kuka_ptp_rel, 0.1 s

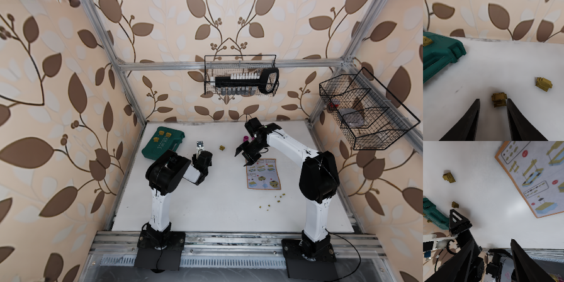R joints 28 116 99 -60 -22 73, 357 -38 132, 0 43 -90, -67 -67 -32, 60. L joints -28 117 45 38 -32 -18, 444 175 43, 88 14 -46, 16 -99 0, 45. Camera -135 51 881, 63 7 -78, 7 -100 -4

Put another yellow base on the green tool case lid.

R: GRIP(60.4)
L: PTP_REL {A1 -0.48, A2 0.36, A3 0.34, A4 -0.22, A5 -0.49, A6 -0.43}
L: GRIP(44.9)
